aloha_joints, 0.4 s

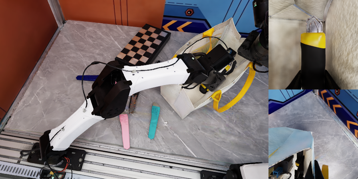R joints 13 81 91 -71 25 41, 329 -303 282, 53 -32 -78, -56 -83 -4, 4. L joints -58 142 131 -33 -9 -9, 361 -235 120, 52 -51 -69, -71 -70 -2, 39. Camera -120 3 687, 55 9 -83, 16 -99 0
[-1.021, 2.481, 2.282, -0.573, -0.165, -0.159, 0.41, 0.228, 1.419, 1.589, -1.236, 0.436, 0.716, 0.04]

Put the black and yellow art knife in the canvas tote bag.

[-1.026, 2.480, 2.299, -0.581, -0.148, -0.163, 0.00, 0.221, 1.418, 1.585, -1.223, 0.414, 0.716, 0.00]
